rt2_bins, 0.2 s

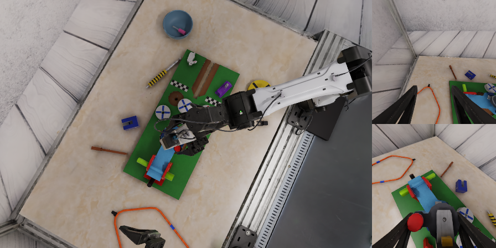R 365 50 157, 47 59 -66, 80 -60 3, 76. L 358 319 312, 90 10 -42, 9 -100 -3, 62. Camera 318 72 845, 6 -12 -99, -89 -46 0

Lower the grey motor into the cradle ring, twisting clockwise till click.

0 127 128 128 128 128 128 159 128 128 128 128 128 128 85
